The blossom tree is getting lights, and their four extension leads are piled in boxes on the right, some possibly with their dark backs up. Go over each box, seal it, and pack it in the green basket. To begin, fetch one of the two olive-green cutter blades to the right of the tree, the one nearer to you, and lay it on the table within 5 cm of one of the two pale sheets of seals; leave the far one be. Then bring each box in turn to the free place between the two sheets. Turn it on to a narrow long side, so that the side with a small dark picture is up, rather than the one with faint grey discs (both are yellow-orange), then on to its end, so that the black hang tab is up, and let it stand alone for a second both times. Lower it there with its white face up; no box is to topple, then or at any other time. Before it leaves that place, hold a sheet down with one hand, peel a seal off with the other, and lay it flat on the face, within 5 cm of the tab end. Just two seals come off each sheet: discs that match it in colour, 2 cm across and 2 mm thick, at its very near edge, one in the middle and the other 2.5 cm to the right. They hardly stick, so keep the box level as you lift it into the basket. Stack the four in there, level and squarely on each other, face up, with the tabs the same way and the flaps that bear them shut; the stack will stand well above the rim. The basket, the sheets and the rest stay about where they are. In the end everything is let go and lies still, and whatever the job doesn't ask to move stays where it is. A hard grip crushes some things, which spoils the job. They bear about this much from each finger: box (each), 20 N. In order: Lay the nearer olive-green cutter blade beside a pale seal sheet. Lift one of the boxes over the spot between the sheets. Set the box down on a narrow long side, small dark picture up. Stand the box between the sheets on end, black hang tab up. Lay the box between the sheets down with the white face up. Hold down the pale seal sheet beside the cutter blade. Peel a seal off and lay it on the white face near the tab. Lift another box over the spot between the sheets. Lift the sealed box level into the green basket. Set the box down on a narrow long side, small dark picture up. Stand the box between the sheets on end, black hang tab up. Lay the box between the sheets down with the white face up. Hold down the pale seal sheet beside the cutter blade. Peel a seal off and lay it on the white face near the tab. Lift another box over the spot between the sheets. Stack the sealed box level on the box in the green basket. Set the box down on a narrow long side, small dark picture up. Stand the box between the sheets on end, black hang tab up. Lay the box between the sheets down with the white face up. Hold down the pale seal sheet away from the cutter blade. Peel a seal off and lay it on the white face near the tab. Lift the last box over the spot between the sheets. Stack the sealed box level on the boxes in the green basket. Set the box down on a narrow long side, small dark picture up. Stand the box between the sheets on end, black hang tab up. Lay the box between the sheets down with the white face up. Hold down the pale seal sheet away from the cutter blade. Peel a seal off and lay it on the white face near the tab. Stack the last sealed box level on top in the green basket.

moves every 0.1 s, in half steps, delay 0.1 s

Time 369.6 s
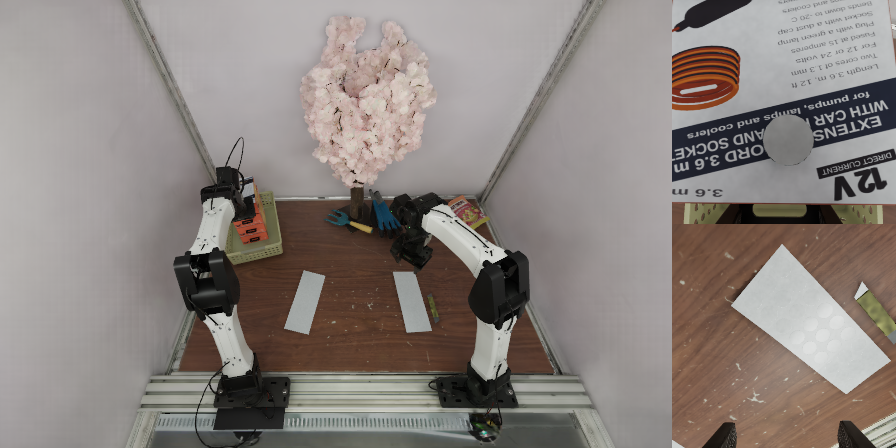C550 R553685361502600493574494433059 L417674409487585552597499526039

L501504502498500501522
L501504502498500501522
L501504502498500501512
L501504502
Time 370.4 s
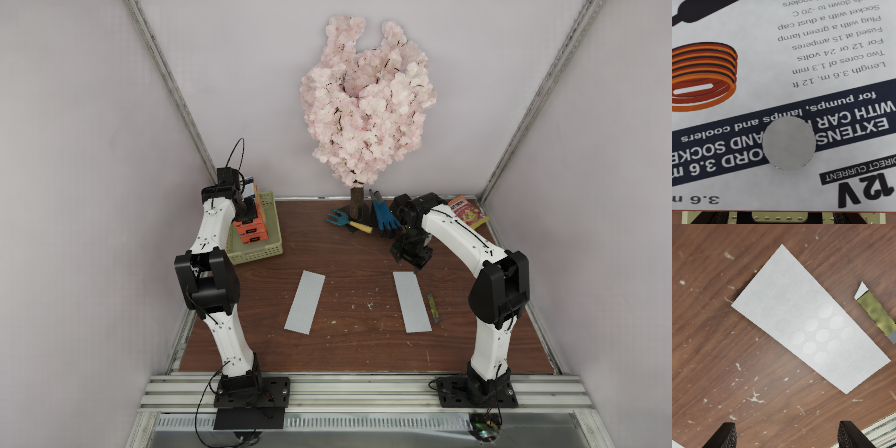C550 R553685361502600493574494433059 L417675409487585551597499526059

L502488499
L503482495503500501500
L504470488504500501500
L504458482507500502500
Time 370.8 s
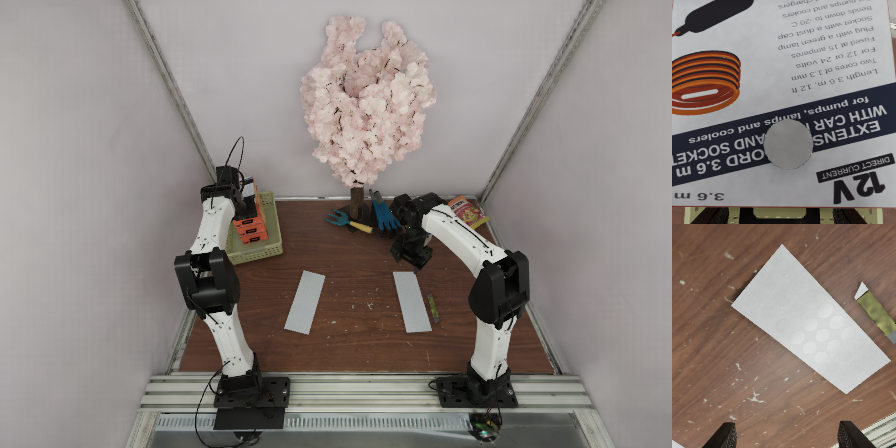C550 R553685361502600493574494433059 L417674409487585551597499526059

L504444467507500502500
L505430452509500501500
L506426435506500500500
L506436429
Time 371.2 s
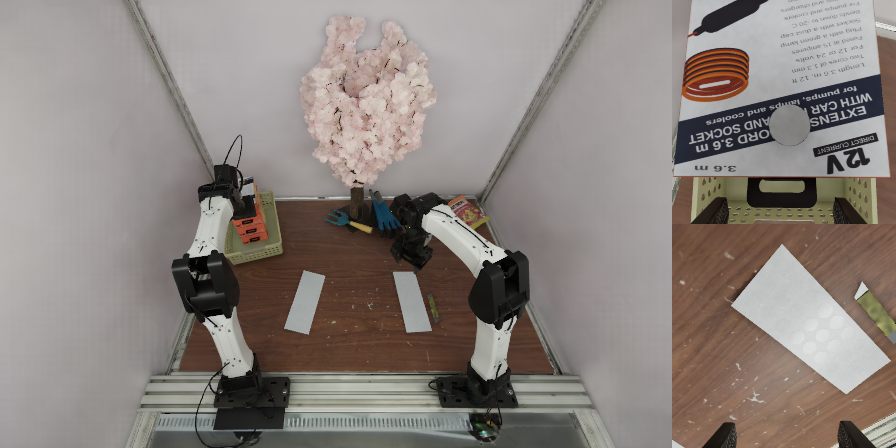C550 R553685361502600493574494433059 L418669406487584553597499526059

L505456433500500500500
L501474439496498499500
L499484446494498500500
L499486452
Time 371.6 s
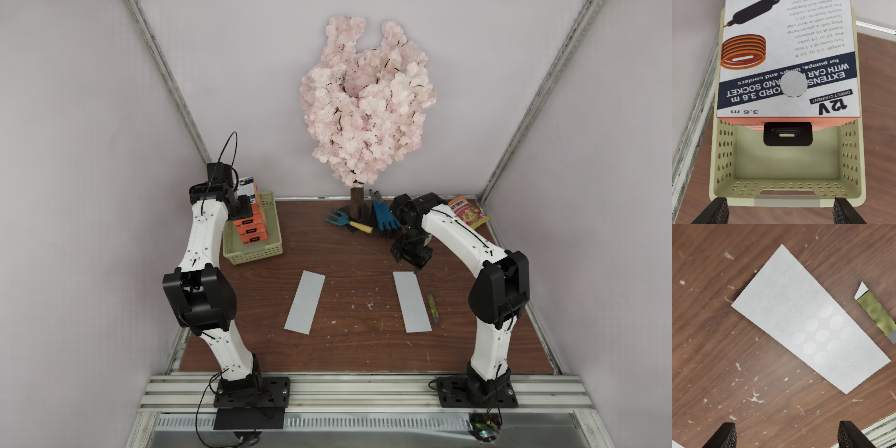C550 R553685361502600493574494433059 L419662399487583554597499525059

L500486456
L499484460
L499484465
L498484467
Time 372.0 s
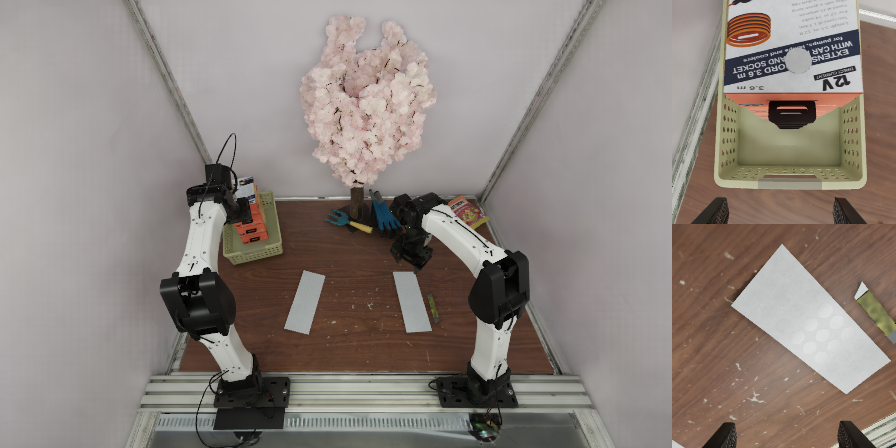C550 R553685361502600493574494433059 L419661395487585552597499525059

L498484467499500498500
L499482466
L499484471
L501482477
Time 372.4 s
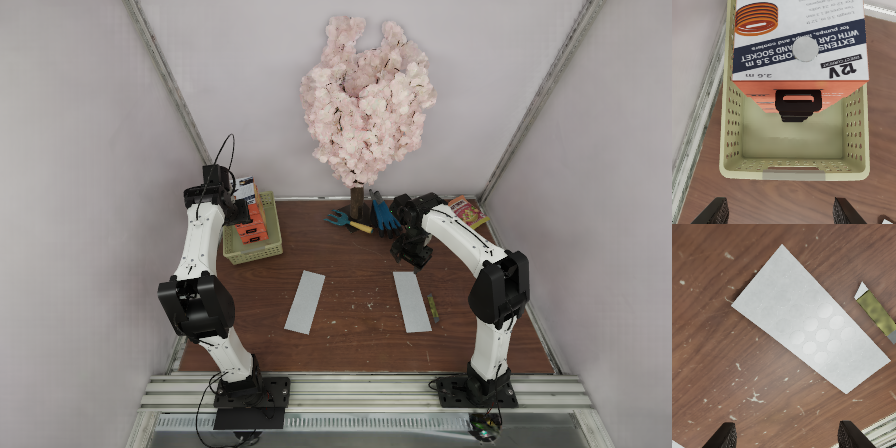C550 R553685361502600493574494433059 L418660392487585550597500526059

L502484480
L501484483
L501484485
L501486485
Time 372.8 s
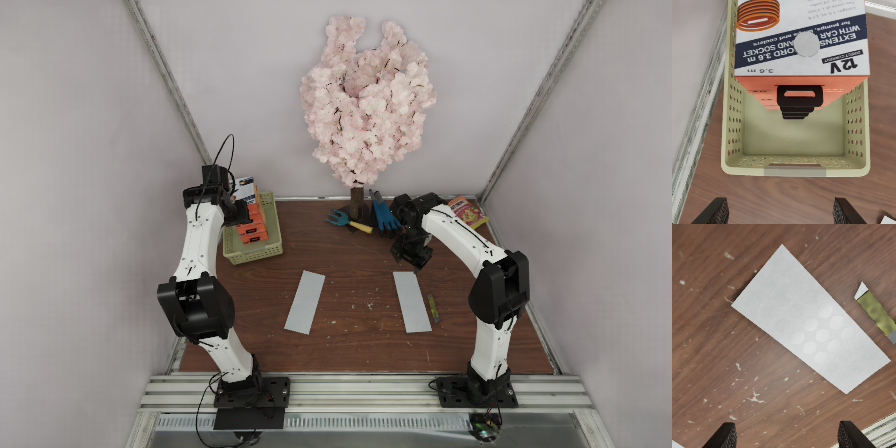C550 R553685361502600493574494433059 L418660391487586550597500526059

L502488487
L501494491
hold
L500508500
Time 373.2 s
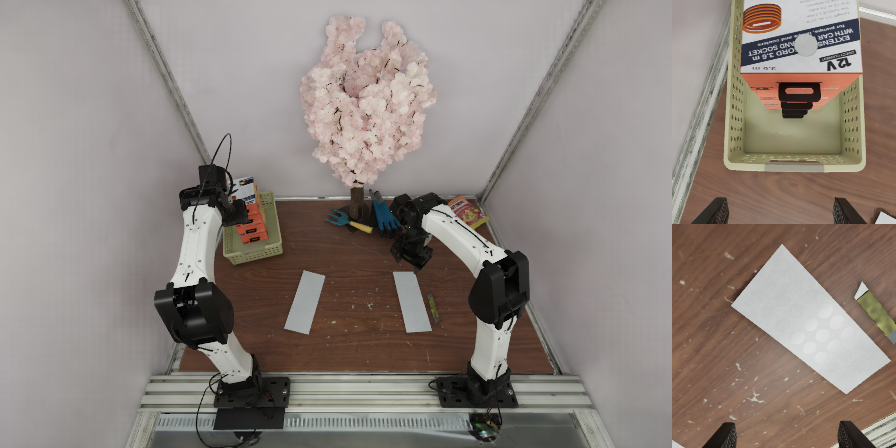C550 R553685361502600493574494433059 L419657389487584552597499526059

L500508500
L500504500
hold
hold
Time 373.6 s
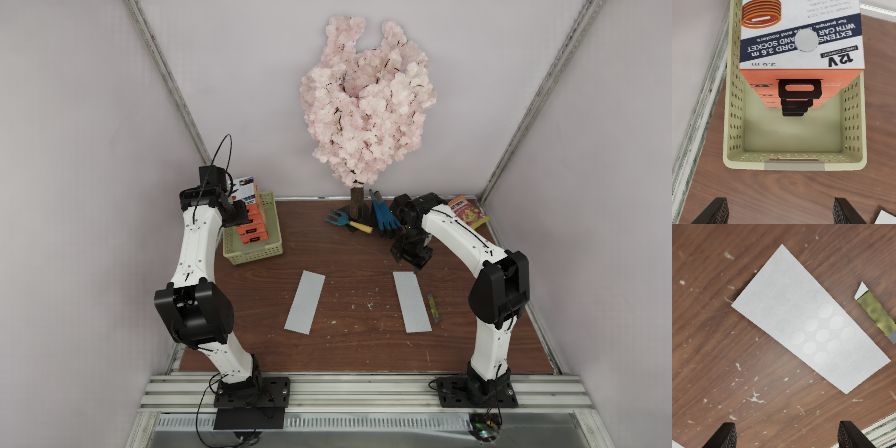C550 R553685361502600493574494433059 L419658389487585551597499526059

hold
hold
hold
hold
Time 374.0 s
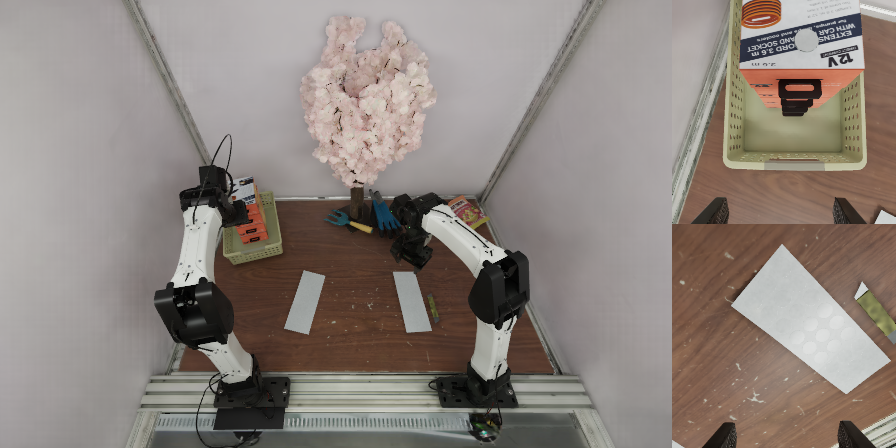C550 R553685361502600493574494433059 L419658389487585551597499526059

hold
hold
hold
hold
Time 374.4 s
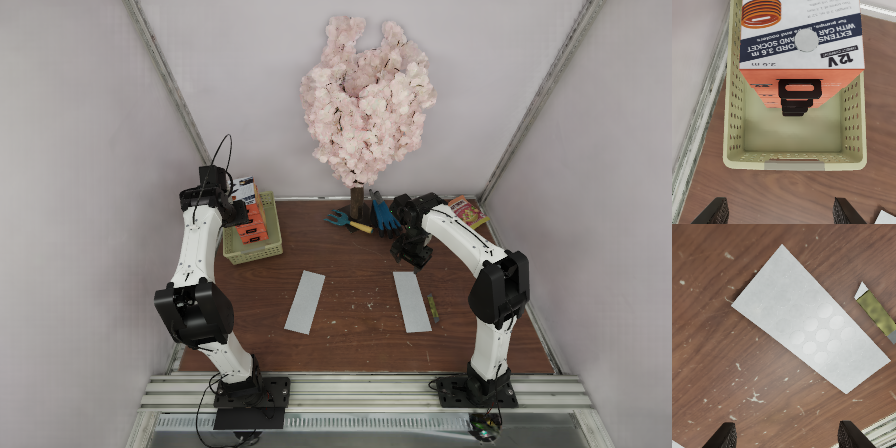C550 R553685361502600493574494433059 L419658389487585551597499526059

hold
hold
hold
hold
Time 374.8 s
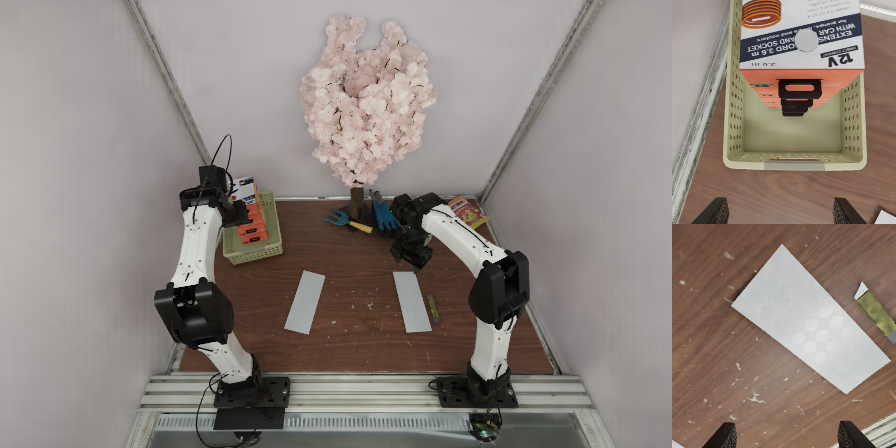C550 R553685361502600493574494433059 L419658389487585551597499526059

done
